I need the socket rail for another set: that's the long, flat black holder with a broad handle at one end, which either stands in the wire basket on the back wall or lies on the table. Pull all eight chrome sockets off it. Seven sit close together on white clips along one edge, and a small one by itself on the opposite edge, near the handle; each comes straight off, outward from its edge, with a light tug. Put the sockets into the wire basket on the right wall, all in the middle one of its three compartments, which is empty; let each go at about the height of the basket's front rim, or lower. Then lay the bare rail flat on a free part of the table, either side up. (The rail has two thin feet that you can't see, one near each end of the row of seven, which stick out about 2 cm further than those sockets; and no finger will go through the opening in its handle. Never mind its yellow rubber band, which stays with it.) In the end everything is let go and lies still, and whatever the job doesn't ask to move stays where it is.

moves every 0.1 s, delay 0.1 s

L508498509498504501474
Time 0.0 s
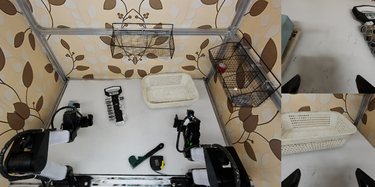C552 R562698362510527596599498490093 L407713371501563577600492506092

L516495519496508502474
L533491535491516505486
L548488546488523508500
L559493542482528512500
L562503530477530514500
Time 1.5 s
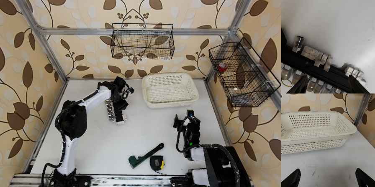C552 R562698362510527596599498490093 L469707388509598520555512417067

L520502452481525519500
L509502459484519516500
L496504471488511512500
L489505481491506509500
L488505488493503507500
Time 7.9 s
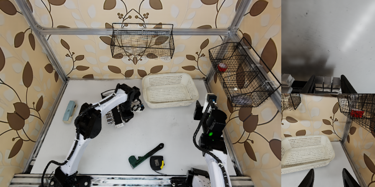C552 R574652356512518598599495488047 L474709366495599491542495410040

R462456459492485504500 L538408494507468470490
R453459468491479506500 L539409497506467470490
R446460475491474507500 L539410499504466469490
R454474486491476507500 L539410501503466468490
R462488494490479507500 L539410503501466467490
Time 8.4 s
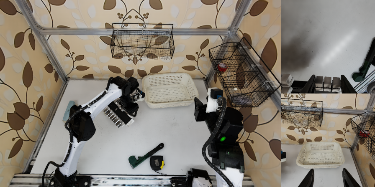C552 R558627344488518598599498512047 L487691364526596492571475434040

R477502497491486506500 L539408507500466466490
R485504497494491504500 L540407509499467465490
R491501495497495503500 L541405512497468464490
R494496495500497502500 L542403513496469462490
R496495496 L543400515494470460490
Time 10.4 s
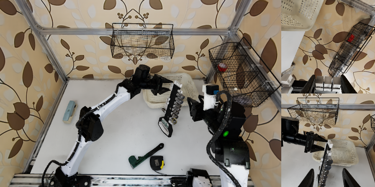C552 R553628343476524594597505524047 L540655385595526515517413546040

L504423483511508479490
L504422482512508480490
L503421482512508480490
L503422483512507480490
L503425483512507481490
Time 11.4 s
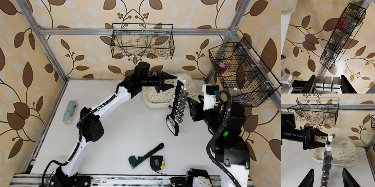C552 R553628343476524594597505524047 L542642381599512508507410542040

L495478502506498496490
L497489503503498498490
L499501505
L500508506
L500509506
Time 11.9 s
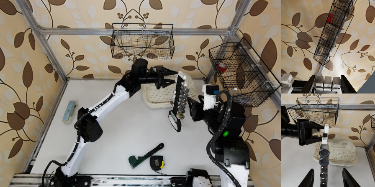C552 R553628343476524594597505524047 L541634380600506508502407536040

L500509505
L501509504
L501509503
L501508503
L501508502
L501508502
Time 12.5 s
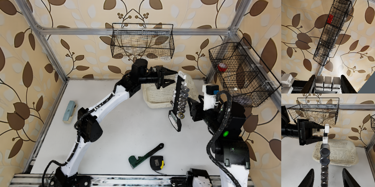C552 R553628343476524594597505524047 L541634380599506509502407536040

L501508501
L501508501
L501507501
L501507501
L501506501
L501506501
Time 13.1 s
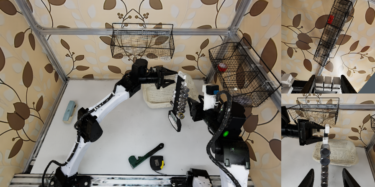C552 R553628343476524594597505524047 L541634380599506510503407537040

L501505501
R497500507499500501500 L501505501
R493499513498500502500 L501505501
R490500523498500503500 L501505501
R491499531499501504500 L501505501
R495499532501503503500 L501505501
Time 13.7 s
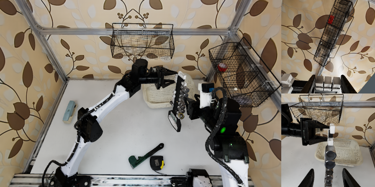C552 R548630348472529592596508527047 L541635380599507509503407537040

R497496530503503502500 L501503501
R499493522505503501500 L501503501
R500493517505503501500 L501503501
R501492510505503501500 L501502501
R502494507504502501500 L501502501
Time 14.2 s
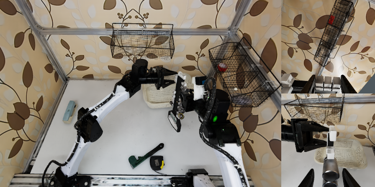C552 R547631355473529592596508526047 L541635380599507509503407537040

R502497506502502501500 L501502501
R502498506
R502499506
R502499505 L499496499
R501499504 L499495499
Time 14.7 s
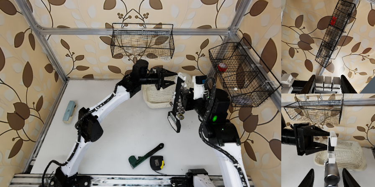C552 R547631356473528592596509525047 L542637381599508509504408538040

R501499502 L499495499
R501500502 L499495499
R500502501 L499495499
R500503501 L499495499
R500502500 L499495499
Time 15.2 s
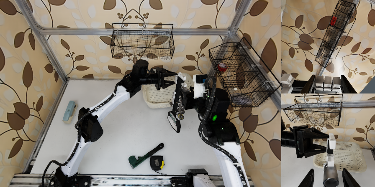C552 R547630357474526593597509525047 L542637381599508509504408538040

L499495499
L499495499
L499495499
R501502500500500500460 L499495499
R503503500500500500460 L499495499
R504501493500499500474 L500496499
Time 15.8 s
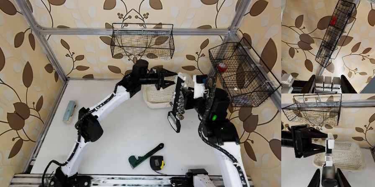C552 R548631357475526593597509523024 L542637381599508509504408538040

R503499487499498500477 L500496498
R507495476499499500477 L500496498
R510492467499500500477 L499496500
R521488474496507501490 L497496503
R529485485493513502490 L494496508501497499490
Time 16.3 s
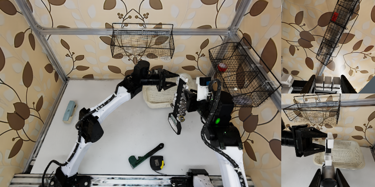C552 R551630352475527593597511523024 L544637377600508506505408538040

R542483509489523503490 L492497511502496500490
R551485527486530505490 L497497504
R557494542483536508490 L503498495
R562497546483540509490 L506498490
R562494544487543508490 L506498489
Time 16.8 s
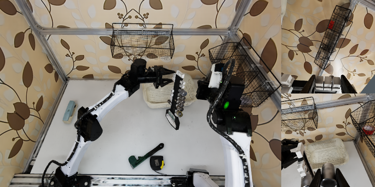C552 R568623365505541591598517487024 L540636384599508512502407537040

R563488541490544507490 L506498490
R559486534494542505490 L503498493
R555491529495540504490 L500498497
R543500515495531503490 L498498500
R533502504496524502490 L497498501
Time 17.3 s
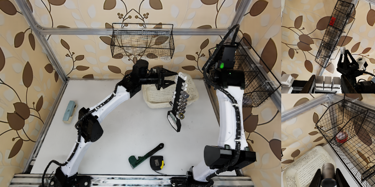C552 R587619386542550576579520443024 L542636381599508510503407537040

R522502493497516501490 L497498501
R514498489498510500490 L497498500
R509497490499506500490 L498498499
R507497492499504499490 L499498499
R506498494499503499490 L499499499
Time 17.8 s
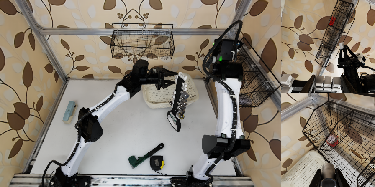C552 R591620386550552570572520434024 L542636381599507510503407537040

R506497495499503499490
R505497496
R503498497
R501502499
R500503500
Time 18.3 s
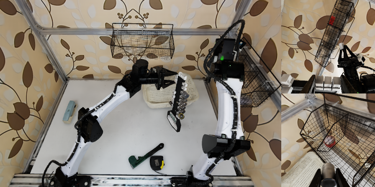C552 R592619384552552568571519432024 L542635380599507510503407536040

R500502501 L500502501
R500502501 L500502501
R499502501 L500502501
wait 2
R504504505499501500490
R509507508499502500490
R518511515498505500490
R525512520498507499490
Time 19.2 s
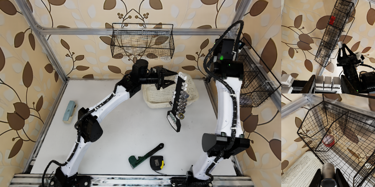C552 R595622386553554565569517430024 L542636380599508510503407537040

R528510522499508499490
R527511520498508499490
R521508513498506499490
R515504508499505499490
R507500501500503499490
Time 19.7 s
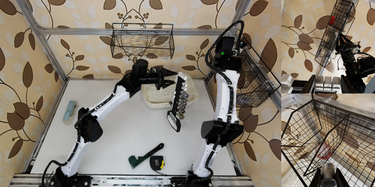C552 R605629395559556558563514423024 L542636380599508510503407537040

R503496499
R501495498
R501495498
R501495498
R501496498
R500496498
R500496499
R500496499
R500496499
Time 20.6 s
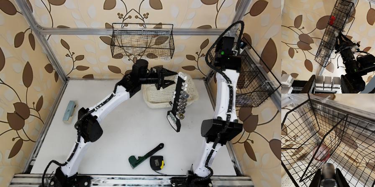C552 R606629395560555557561513422024 L542636380599508510503407537040

R500496499
R500496499
R500496499
R500497499
R500498499
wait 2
R493493494501497501523
R485487489502495501523
R471479479503489501520
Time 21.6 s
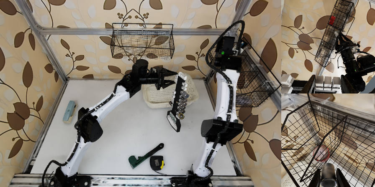C552 R606627394561555558561514422045 L542636380599508510503407537040

R458474473504484502500
R448480469503476502500
R444488471502470501500
R445502466501466499500
R445508464502463498500
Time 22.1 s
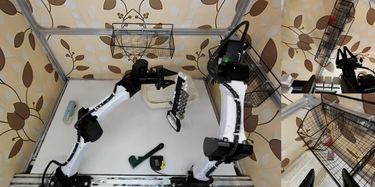C552 R591619377546553572576518438046 L542635380599507510503407537040

R442512459505460496500
R439509457509458494500
R436512457513457493500
R433514459516457492500
R431520467517456492500
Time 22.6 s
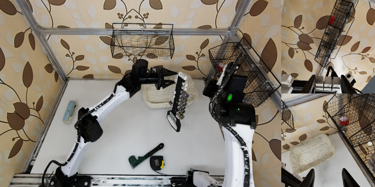C552 R572626354514544589596518477046 L542635380599507510503407537040

R429522472518456491500
R438518490516463493500
R447514504513469494500
R461506520510479496500
R472509530505487497500
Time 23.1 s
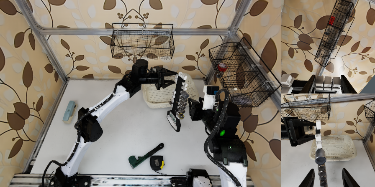C552 R553634346480528594598511517046 L542635380599507510503407537040

R481507528503492498500
R487506523502495499500
R492504514502497499500
R494504508501497499500
R494504504501497499500
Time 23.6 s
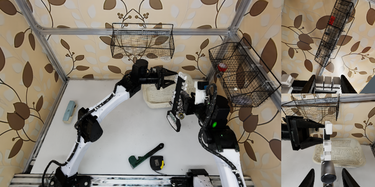C552 R549635354476526593597511522046 L542635380599507510503407537040

R494505504500497499500
R494506503500497499500
R494507503499497499500
R495507503499497499500
R496505502
